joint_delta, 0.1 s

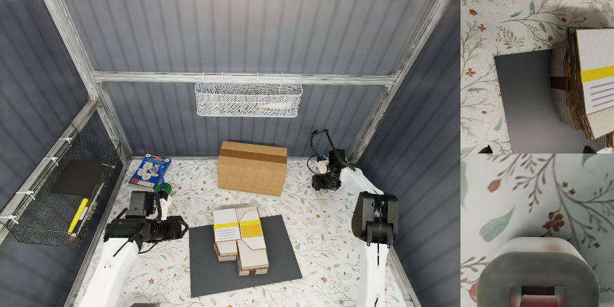R joints -4 141 117 -42 -4 -11, 571 -325 24, 39 6 -92, 15 -99 0, 54. L joints 2 62 54 -55 22 -10, 252 252 180, 43 -36 -83, 2 -91 41, 60. Camera -84 62 902, 69 3 -72, 4 -100 0

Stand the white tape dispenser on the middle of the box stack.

R502457533425505502459 L500500500500500500499
